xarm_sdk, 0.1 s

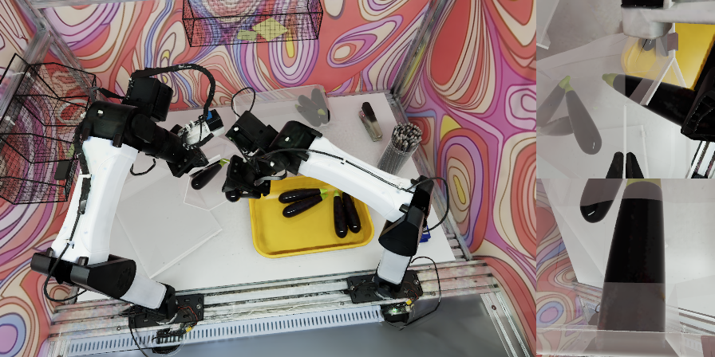R 219 82 252, 4 57 -82, -18 -80 -57, 39. L 274 143 309, 20 -45 -87, -91 -42 1, 1. Camera -114 14 865, 50 -3 -86, -10 -99 -3
right.set_servo_cartesian([219.2, 81.5, 252.5, -145.1, 4.1, -10.1])
right.set_gripper_position(373)
left.set_servo_cartesian([274.0, 142.7, 308.9, 179.4, -29.1, -65.1])
left.set_gripper_position(8)

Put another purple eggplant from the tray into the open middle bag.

right.set_servo_cartesian([221.6, 92.1, 264.2, -142.0, 3.7, -8.6])
right.set_gripper_position(203)
left.set_servo_cartesian([273.9, 142.7, 308.9, 179.4, -29.0, -65.0])
left.set_gripper_position(0)
